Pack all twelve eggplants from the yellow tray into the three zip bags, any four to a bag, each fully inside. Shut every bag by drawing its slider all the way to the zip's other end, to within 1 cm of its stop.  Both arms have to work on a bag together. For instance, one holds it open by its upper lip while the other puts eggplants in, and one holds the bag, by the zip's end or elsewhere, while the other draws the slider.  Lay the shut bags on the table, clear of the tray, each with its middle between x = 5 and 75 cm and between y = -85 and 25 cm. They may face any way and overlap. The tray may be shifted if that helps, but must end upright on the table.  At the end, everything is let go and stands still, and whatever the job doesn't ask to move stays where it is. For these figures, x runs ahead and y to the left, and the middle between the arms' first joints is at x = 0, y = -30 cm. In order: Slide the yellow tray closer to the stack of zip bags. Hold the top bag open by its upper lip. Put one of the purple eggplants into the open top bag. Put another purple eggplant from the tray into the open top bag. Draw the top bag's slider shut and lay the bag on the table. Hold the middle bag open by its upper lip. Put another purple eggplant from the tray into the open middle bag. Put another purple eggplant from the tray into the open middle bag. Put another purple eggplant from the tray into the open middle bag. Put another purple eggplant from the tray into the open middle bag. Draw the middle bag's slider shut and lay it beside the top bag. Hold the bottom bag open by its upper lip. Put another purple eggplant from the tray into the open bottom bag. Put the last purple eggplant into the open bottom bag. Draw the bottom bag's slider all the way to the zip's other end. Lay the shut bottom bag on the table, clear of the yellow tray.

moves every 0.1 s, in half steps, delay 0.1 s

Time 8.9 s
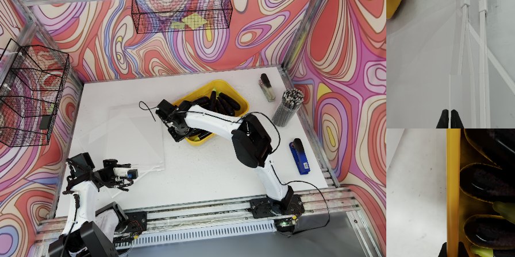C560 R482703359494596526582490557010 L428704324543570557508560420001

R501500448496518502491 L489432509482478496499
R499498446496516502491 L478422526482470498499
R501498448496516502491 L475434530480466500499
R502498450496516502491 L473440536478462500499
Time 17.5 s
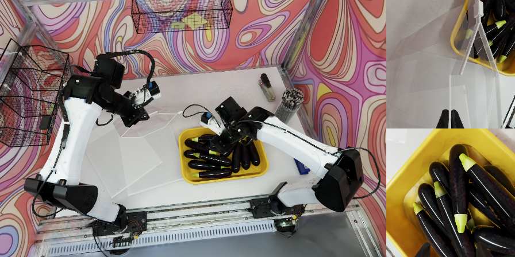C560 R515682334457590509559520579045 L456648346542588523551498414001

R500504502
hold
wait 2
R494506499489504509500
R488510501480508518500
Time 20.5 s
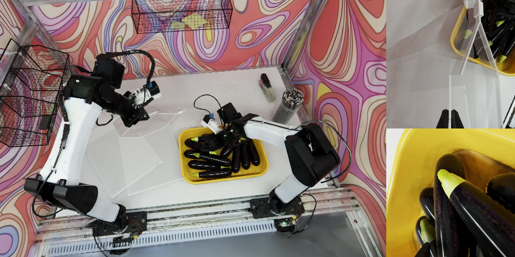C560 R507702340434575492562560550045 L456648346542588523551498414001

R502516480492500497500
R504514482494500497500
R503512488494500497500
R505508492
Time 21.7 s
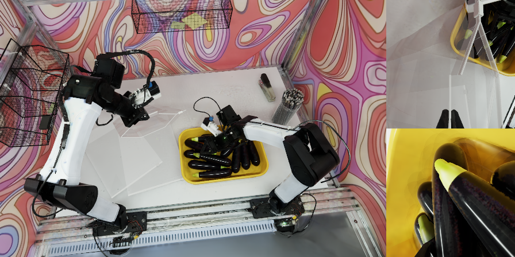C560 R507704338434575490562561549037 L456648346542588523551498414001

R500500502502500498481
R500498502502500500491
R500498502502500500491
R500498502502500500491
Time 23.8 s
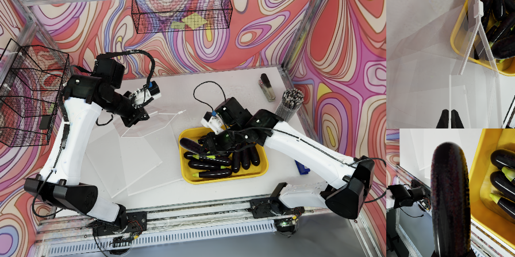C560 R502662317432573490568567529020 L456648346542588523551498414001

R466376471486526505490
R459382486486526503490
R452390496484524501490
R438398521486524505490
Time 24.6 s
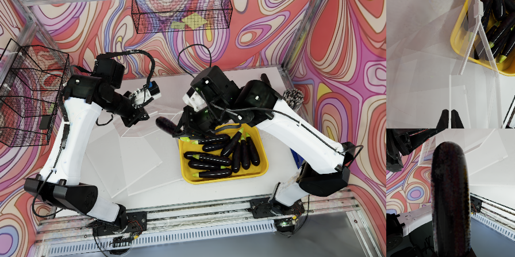C560 R483630318426568496567574509020 L456648346542588523551498414001

R460518543501506510490
R464530541505504512490
R464546543505502512490
R460546547505502512490
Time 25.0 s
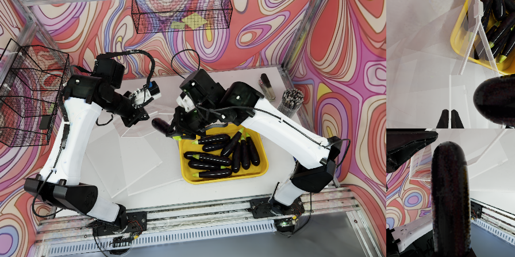C560 R478638322428570496570572505020 L456648346542588523551498414001

R453530552507500517490
R451524552507498517490
R458514543505498514490
R461510537505496512490
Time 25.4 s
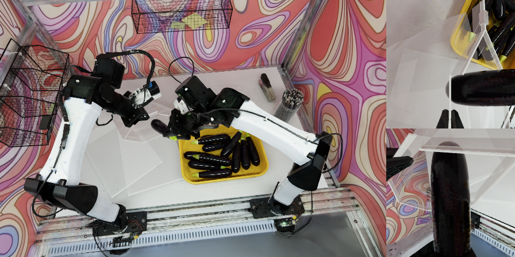C560 R473648327428570497570572503020 L456648346542588523551498414001

R463500535507496513490
R465498535507496513490
R467496535507496511490
R469488531507496513490
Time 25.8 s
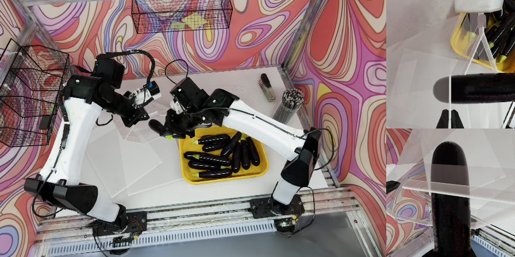C560 R470653331429570496570571502020 L456648346542588523551498414001

R471478530507496513490
R473474528507496515490
R474474526507496515490
R476478526507496513490
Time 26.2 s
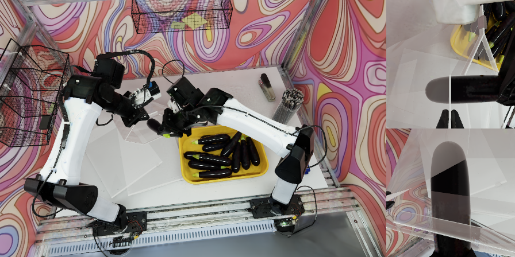C560 R467655333429571496571571502020 L456648346542588523551498414001

R476480524507496513490
R478476522507496513490
R482474519507496513490
R484470517507496513490
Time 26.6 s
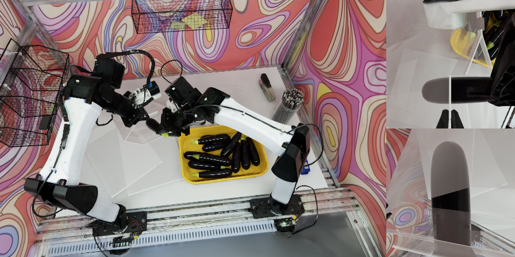C560 R466656334429571496571571502020 L456648346542588523551498414001

R486470517507496513490
R487472515507496513490
R489478513507496511490
R491486507505498508490
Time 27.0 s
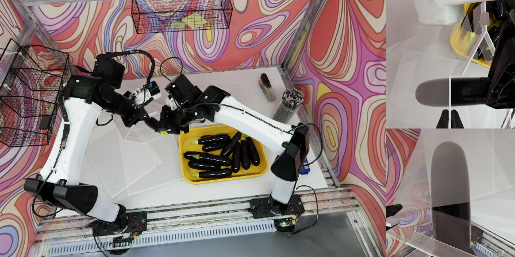C560 R465654336427569496568573503020 L456648346542588523551498414001

R494492503
R496494502
hold
hold
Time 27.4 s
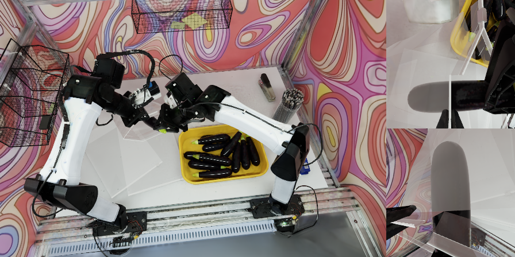C560 R464652337425566497566575505020 L456648346542588523551498414001

hold
hold
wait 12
R502502498498500498530
R502502498498500498530
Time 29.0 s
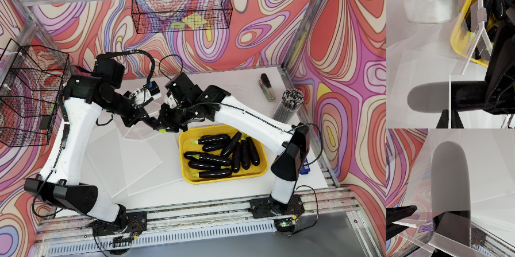C560 R464652337425566497566575506025 L456648346542588523551498414001

R502502498498500500519
hold
hold
hold
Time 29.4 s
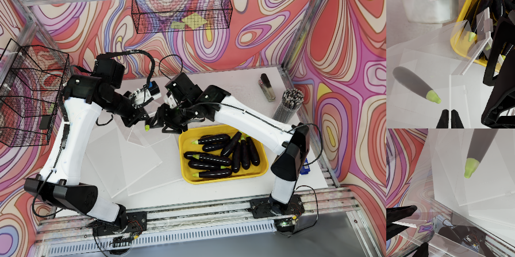C560 R464652337425566497566575506049 L456648346542588523551498414001

R525488486500498498500
R548474474502496496500
R571460466512488499500
R586446461524480504500
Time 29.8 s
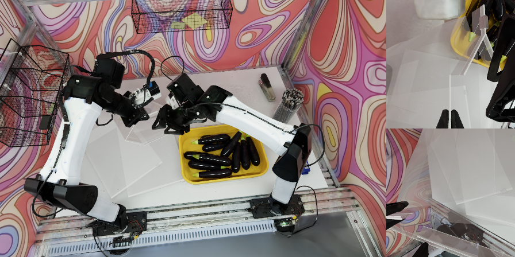C560 R467652335426568496567574505049 L456648346542588523551498414001

R565458472522480504500
R562488477528476502500
R562518481534470501500
R574544482536468499500
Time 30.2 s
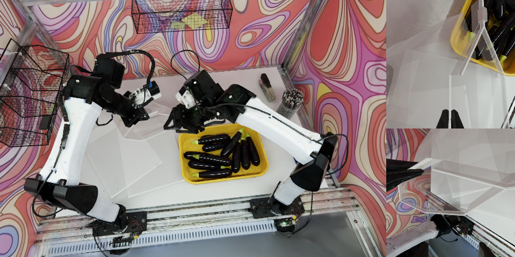C560 R479647332425567498565574519049 L456648346542588523551498414001

R571534486542466504500
R545510492537472509500
R541512494537470509500
R543522496537468509500
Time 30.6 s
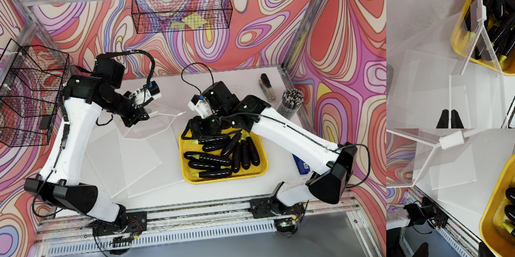C560 R491655329428569498564568536049 L456648346542588523551498414001

R541524496532474507500
R545526494532472505500
R545526492536470507500
R539524491532472507500
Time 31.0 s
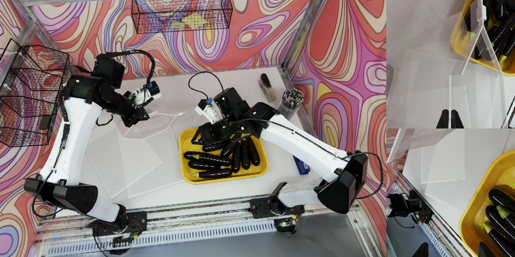C560 R499662329428569500559563551049 L456648346542588523551498414001

R545528490532472505500
R545528490534470507500
R541528490530472507500
R545532490532470505500
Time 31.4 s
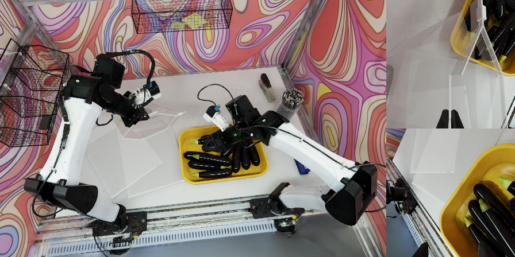C560 R508669328428569501554555564049 L456648346542588523551498414001

R547532488534468505500
R541528490530472505500
R545530486530470505500
R550532484532468505500
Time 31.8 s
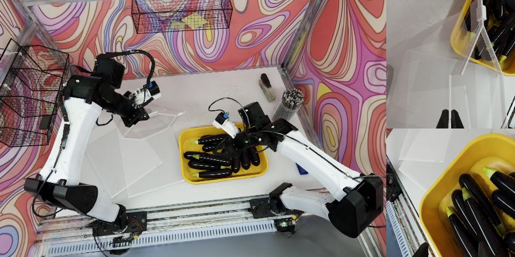C560 R517676327428569503547546575049 L456648346542588523551498414001

R546532482528470504500
R548532480526470502500
R542530480524470502500
R542532478522472502500
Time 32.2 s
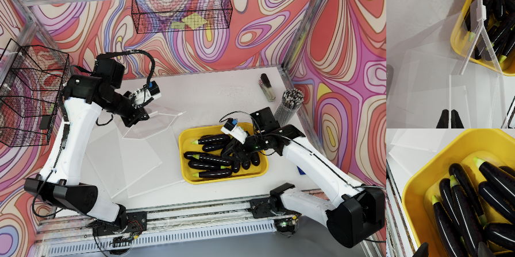C560 R526682327428569506540535585049 L456648346542588523551498414001

R528522478516476503500
R520514478512478505500
R518510479510480505500
R518512479508484505500
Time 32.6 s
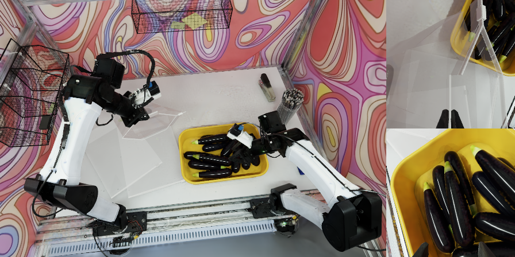C560 R532686327428569506534527590049 L456648346542588523551498414001

R516512479506486505500
R512508479504486504500
R510506479504488504500
R508506479502488504500
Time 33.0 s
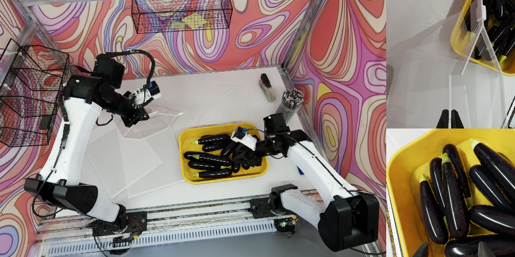C560 R536688326428569507531522593049 L456648346542588523551498414001

R508508479500490504500
R506506480499490506500
R502504482497492506500
R498502480495492506500
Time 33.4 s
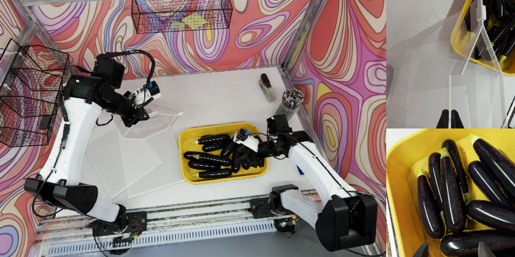C560 R538690326428569508529519594049 L456648346542588523551498414001

R494498481493494505500
R494498481493496505500
R493498483492496505500
R493498483492496505500
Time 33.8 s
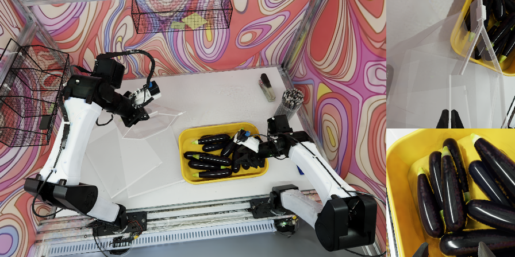C560 R538690326428569508527518594049 L456648346542588523551498414001

R495498486493496505500
R497500490496498504500
R499500494
hold
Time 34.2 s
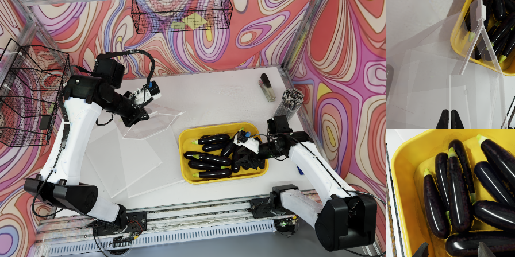C560 R538690324426567505525521594049 L456648346542588523551498414001

hold
hold
hold
R487514515502500498500 L500498498
R473526528504500496500 L502498496
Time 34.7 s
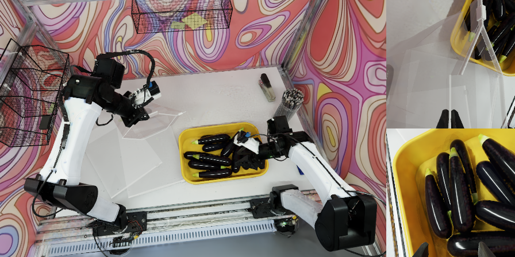C560 R537690324426567504525522594049 L456648346542588523551498414001

R459540531505498494500 L503496492
R453546530505498492500 L505494490
R469534529507502495500 L503494492
R475532528508506495500 L501492492
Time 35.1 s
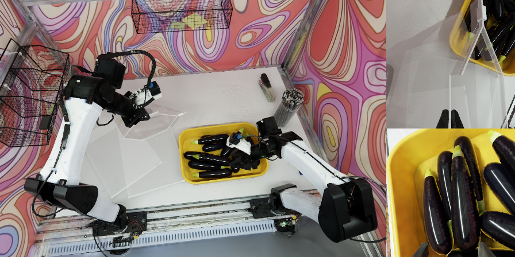C560 R531696324426568499520524595049 L457648346542588523550498414001

R478530524508506497500 L501492492
R474532518506504497500 L501490490
R484522519504506496500 L499490490
R486516521506506497500 L499490492
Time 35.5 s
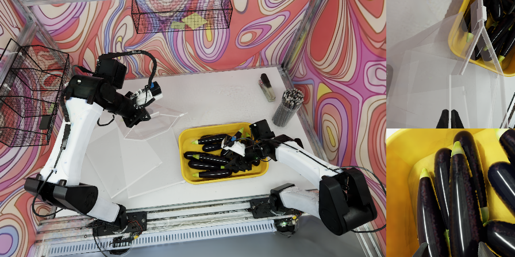C560 R528701325427568498520524595049 L458648345542588522550498413001

R488516517506506497500 L497490492
R487520511505504494500 L497490492
R489520509505504494500 L499490490
R489518511505504494500 L499490492
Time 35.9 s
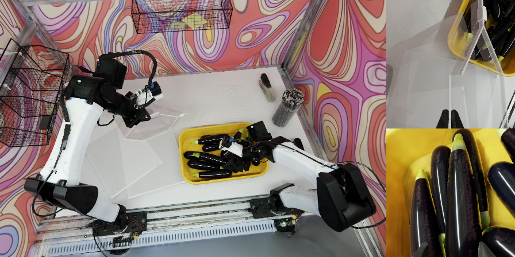C560 R526703325427568499520523595049 L458647345542588522550498414001

R491518511504504496500 L499490492
R491518509502504496500 L497490494
R493512509504504496500 L496492496
R493506511504504496500 L496492496
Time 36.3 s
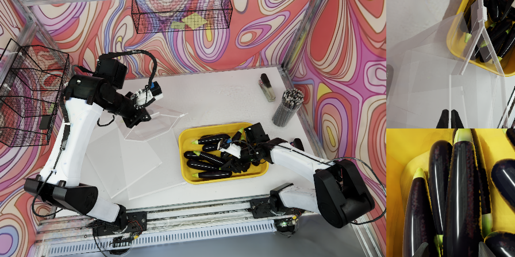C560 R525706325427568498520524595049 L458647345542588522550497414001

R495504512504504496500 L496494496
R497502512504504496500 L496494496
R497502510504504496500 L498496498
R497502510504504496500
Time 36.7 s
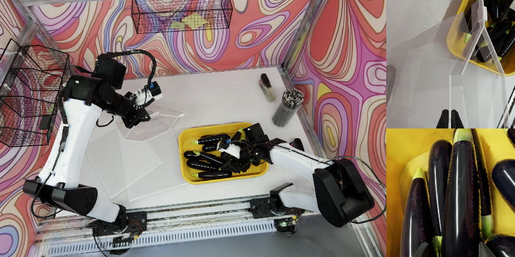C560 R525706325427569499520524595049 L458646344542588523551498414001

R499502510
R499502508
R502502504
R500500502
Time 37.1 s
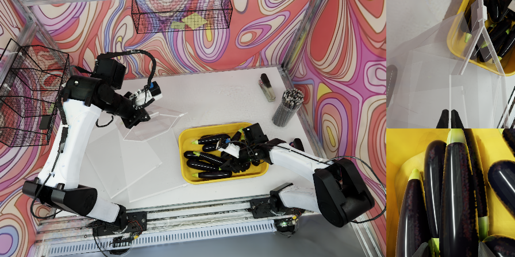C560 R524706326428569501522522595049 L458646344542588523551498414001

hold
hold
hold
R500500500500498500472
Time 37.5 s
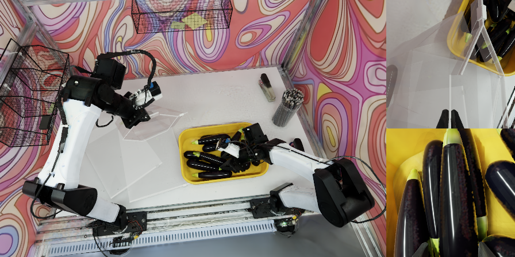C560 R524707326428570501523522595049 L458646344542588523551498414001

R500500500500498500472
R500500500500498500485
R500498500500498500492
R500498500500498500492
